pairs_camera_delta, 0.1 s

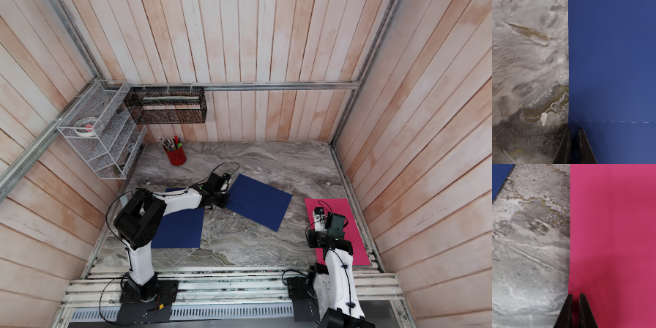R 288 296 864, 2 18 98, 100 -2 -1, 8. L -109 163 1001, 24 17 96, 89 35 -29, 8. Camera 890, -1 -64 -77

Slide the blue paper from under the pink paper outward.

R: position x=-15 y=-7 z=-2 rotation rx=+0.4 ry=-0.1 rz=-0.2 grip=-8 | L: position x=-2 y=-36 z=-4 rotation rx=+3.2 ry=+1.4 rz=-1.8 grip=-8
